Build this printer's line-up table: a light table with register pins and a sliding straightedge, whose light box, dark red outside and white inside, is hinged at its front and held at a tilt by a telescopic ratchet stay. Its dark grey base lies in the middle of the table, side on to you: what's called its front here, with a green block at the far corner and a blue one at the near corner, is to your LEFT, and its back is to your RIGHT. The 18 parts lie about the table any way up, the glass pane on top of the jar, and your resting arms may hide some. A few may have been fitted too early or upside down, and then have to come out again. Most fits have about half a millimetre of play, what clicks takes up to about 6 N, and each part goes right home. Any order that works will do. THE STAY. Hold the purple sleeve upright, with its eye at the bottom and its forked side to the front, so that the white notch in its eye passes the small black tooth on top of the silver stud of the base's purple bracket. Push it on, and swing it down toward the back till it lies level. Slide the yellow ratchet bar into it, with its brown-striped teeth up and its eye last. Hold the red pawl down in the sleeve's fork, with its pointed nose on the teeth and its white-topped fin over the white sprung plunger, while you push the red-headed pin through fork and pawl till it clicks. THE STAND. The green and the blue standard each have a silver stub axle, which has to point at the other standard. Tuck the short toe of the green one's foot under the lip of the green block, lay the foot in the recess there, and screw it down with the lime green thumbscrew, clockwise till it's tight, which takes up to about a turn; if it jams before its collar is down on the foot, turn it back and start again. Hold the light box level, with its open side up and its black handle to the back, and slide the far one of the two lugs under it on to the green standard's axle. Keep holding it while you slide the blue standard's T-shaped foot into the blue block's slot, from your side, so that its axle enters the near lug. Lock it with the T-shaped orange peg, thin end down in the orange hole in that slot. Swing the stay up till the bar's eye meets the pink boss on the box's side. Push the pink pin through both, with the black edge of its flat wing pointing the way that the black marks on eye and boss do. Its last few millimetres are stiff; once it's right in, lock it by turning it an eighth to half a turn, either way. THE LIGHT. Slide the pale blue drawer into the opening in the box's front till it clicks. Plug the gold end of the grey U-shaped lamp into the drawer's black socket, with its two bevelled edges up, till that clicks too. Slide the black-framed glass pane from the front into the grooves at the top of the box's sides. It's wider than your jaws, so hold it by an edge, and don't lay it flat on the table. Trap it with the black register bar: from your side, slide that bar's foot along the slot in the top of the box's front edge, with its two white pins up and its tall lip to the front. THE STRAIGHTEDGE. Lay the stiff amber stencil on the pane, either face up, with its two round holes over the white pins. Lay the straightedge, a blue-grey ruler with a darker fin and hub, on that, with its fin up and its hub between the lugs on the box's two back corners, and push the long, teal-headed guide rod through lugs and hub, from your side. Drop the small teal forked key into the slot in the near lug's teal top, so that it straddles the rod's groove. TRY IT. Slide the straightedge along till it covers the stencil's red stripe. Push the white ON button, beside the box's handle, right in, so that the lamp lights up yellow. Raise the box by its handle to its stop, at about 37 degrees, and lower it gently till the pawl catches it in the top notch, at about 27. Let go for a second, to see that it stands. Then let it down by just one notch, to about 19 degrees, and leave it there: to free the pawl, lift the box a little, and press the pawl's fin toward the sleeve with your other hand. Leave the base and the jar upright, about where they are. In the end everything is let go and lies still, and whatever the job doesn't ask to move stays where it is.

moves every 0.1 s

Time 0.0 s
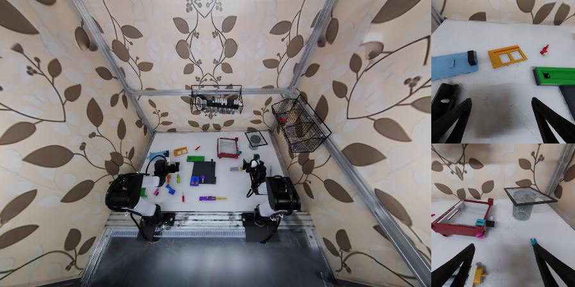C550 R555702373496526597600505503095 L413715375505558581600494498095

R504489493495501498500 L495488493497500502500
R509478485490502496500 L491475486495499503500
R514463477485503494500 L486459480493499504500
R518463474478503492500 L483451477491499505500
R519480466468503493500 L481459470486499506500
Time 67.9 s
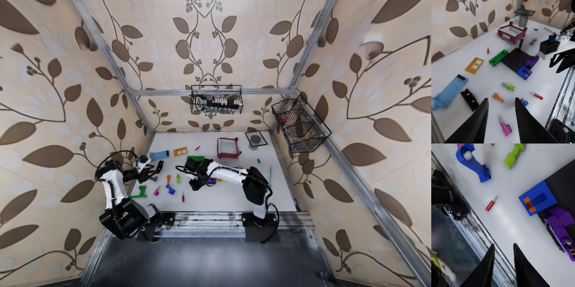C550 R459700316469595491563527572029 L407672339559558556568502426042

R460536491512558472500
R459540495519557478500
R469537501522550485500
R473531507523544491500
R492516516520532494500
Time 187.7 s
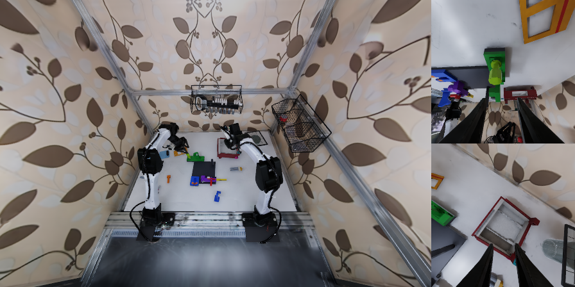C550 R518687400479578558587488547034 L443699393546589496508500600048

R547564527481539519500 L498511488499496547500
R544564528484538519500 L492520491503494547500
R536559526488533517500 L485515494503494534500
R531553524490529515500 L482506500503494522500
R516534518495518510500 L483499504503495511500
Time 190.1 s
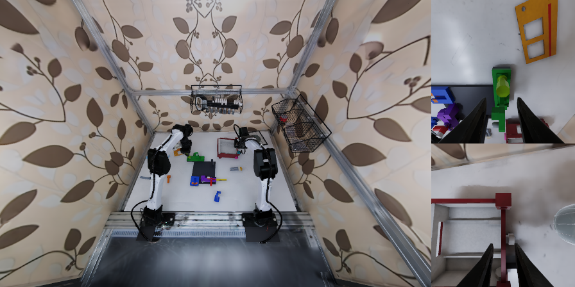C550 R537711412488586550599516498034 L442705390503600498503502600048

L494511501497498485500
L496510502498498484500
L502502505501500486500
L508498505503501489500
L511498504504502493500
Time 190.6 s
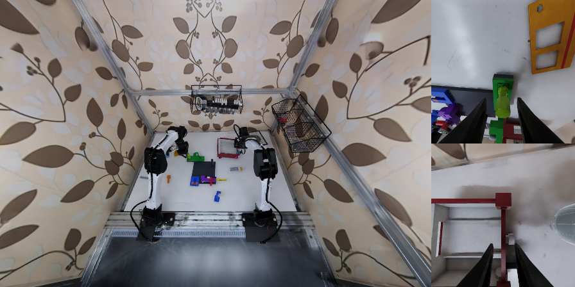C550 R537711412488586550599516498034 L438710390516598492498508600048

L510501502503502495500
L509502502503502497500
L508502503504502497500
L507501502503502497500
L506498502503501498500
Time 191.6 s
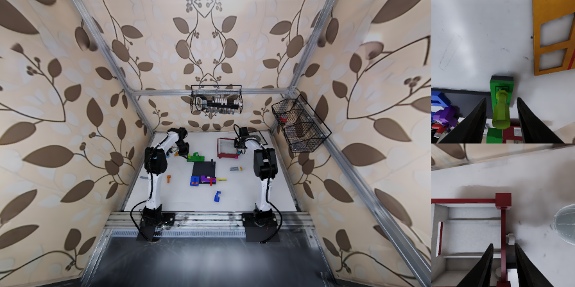C550 R537711412488586550599516498034 L439713390518598493499507600048

L504494501502501498500
L504495501
L503497500
L502499500
hold
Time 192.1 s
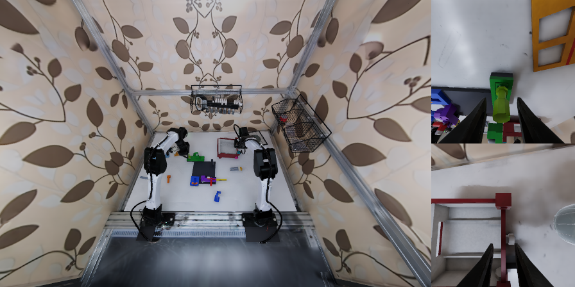C550 R537711412488586550599516498034 L440712390520598494500506600048

hold
L500499500500500500460
L500499500500500500460
L500499500500500500473
L500499501501500500480
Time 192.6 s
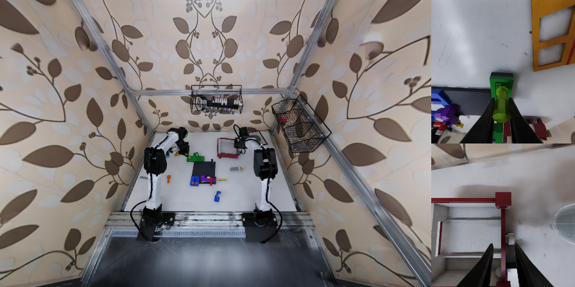C550 R537712411488586550599516497034 L440712390520598494500506600022

L500499501500500500480
L500499501500500500480
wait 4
L500500501504522500505
L499500501509543499500
L499500501512561499500
L499501501513571498500
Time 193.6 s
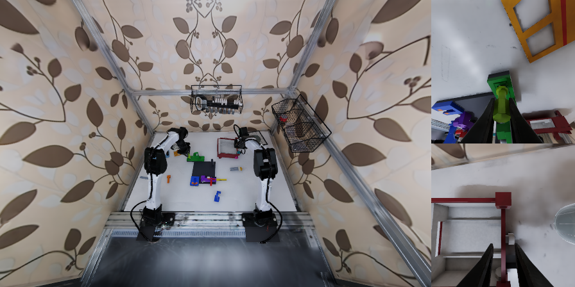C550 R537712411488586550599516497034 L441712390518598494536499593022

L498501501514576498500
L498501501514578498500
L498501502515579498500
L498501502515580497500
L498502502515580497500
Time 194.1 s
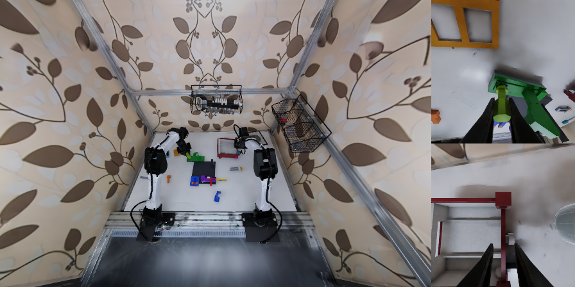C550 R537712411488586550599516497034 L441712390516599493595487528022

L498502503515580497500
L500500500500500500500
L500500500500500500500
L500500500499494500500
hold
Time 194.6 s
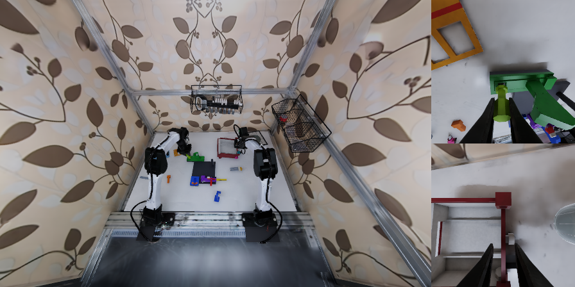C550 R537712411488586550599516497034 L442712389514599493599486501022

L498500501
L498500501501506499490
L498500501502512499490
L499500501503517499490
L499500500503519499490
L499500500504521499490
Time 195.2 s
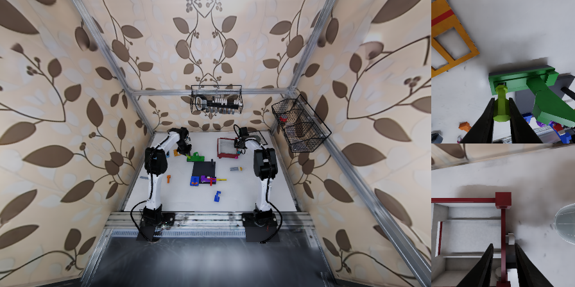C550 R537712411488586550599516497034 L441712389514599494598486488022

L499500500504523498490
L500500500500500500490
L500500500500500500490
hold
hold
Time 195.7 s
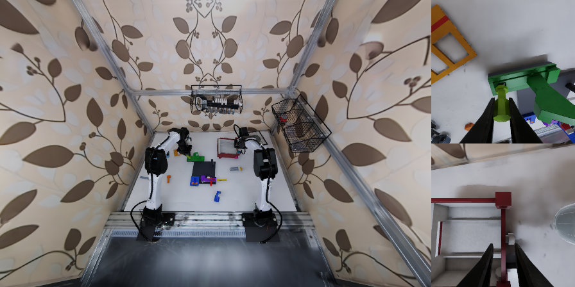C550 R537712411488586550599516497034 L442712389512599494597487482022

hold
L500500500497481500490
L500499501494462500490
L500499501492446501490
L500499501490438501490
L499500501490434501490
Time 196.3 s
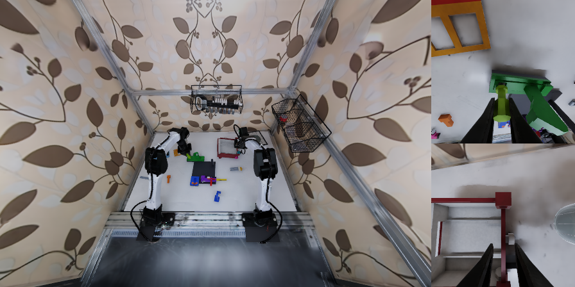C550 R537712411488586550599516497034 L442712389514599493596489527022

L499500501490432502490
L498501501489430502490
L498501501489430502490
L497501501489430502490
L497502500489430503490
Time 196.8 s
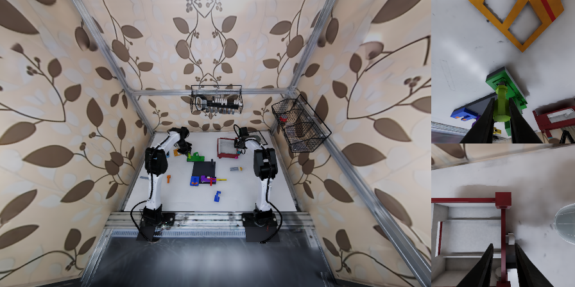C550 R537712411488586550599516497034 L442711390516598494547498588022

L496502500489430503490
L496501500488430503490
L496501500491448502490
L496502499494467502490
L496504498496482502490
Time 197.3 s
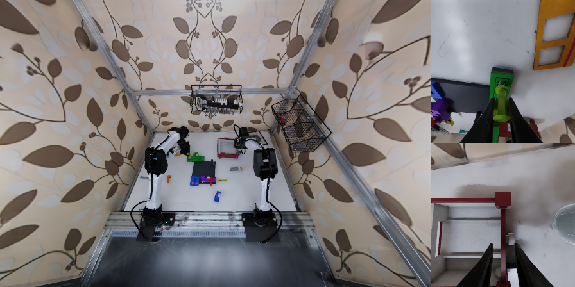C550 R537712411488586550599516497034 L442711390518598496487506599022

L496504498497489501490
L496504498497493501490
L496504498498495501490
L496504498498497501490
L496504498
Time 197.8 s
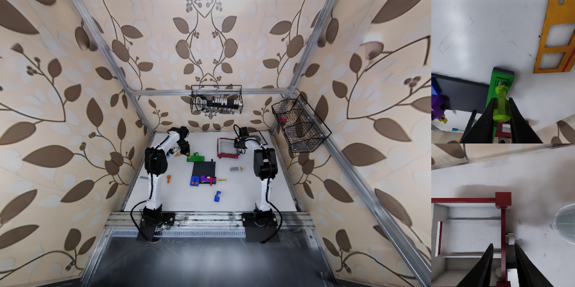C550 R537712411488586550599516497034 L442711391518598496479508598022

L497504497
L498504497
L498504497
L498503498
L498503498
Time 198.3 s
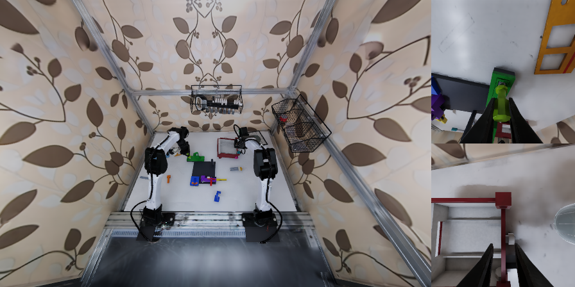C550 R537712411488586550599516497034 L442711390518598496479508597022

L498502498
L498501498
L499501498
L498501498
L498501498
L498500498
L499500498
L499500498
L499500498
L499501499
L499500498
L499500499
L499499499
L499498499500500502490
L500498499501500505490
L500498499501500507490
L501498499502501510490
L500498500503502511490
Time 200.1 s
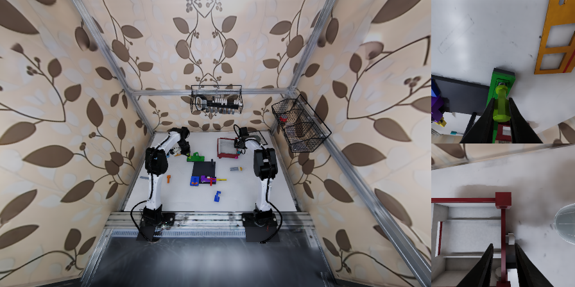C550 R537712411488586550599516497034 L442711390514599497480506598022

L500498501503502512490
L500498501503503512490
L499498501502501509490
L498499501501500507490
L499500501501500504490
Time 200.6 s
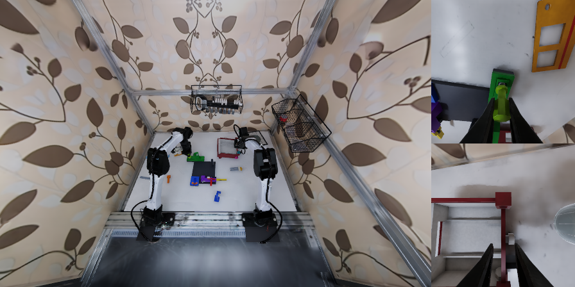C550 R537712411488586550599516497034 L443711390505600499483502599022

L500501501500499503490
hold
hold
L501502502
L503503502
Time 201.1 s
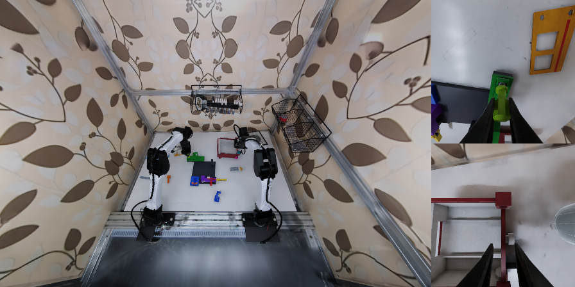C550 R537712411488586550599516497034 L441710390502600499482501598022

L504504502
L504504502
L504504502
L504503502
L503503502
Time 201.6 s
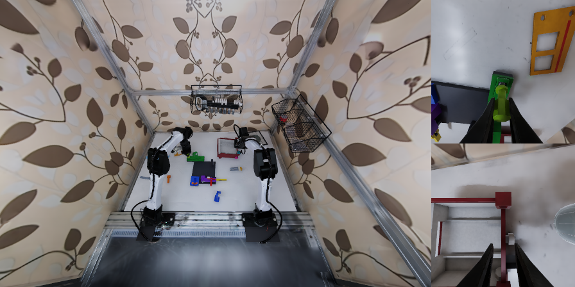C550 R537712411488586550599516497034 L441710390502600499481502598022

L503503502
L503503502
L503503502
L503503502
L503502502
L503502501501502498490
L503502501501502497490
L502502501501503496490
L501500500501503496490
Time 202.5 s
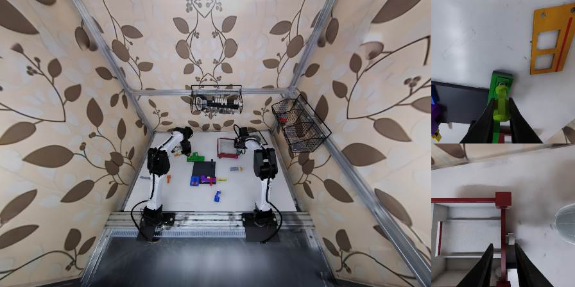C550 R537712411488586550599516497034 L442710390502600499483502598022

L501500499501504495490
L500500499501504494490
L501499499502504493490
L503499499501504493490
L503499499501503493490
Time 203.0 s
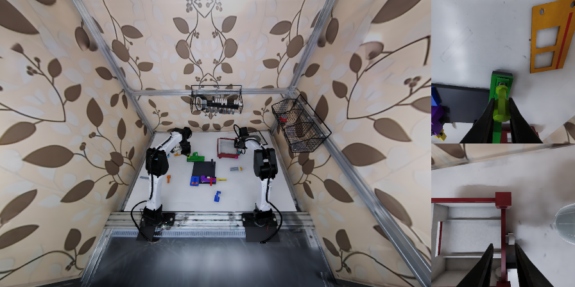C550 R537712411488586550599516497034 L441710390505600500487501599022

L502499499501503493490
L502499499501503492490
L503499500501502492490
L504499500501502492490
L505499499500501492490
